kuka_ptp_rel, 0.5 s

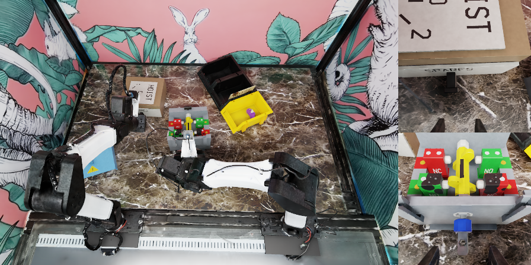R joints 73 107 70 -29 46 59, 235 48 98, 77 5 -64, 7 -100 0, 44. L joints -7 86 46 -10 -2 -2, 376 258 83, 62 -7 -78, -10 -100 1, 28. Camera -97 6 875, 47 1 -88, 2 -100 0

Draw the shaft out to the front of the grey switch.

R: PTP_REL {A1 0.00, A2 0.00, A3 0.00, A4 0.00, A5 0.00, A6 -0.10}
R: GRIP(44.8)
L: PTP_REL {A1 0.23, A2 0.01, A3 -0.51, A4 0.24, A5 -0.51, A6 -0.24}
L: GRIP(28.7)
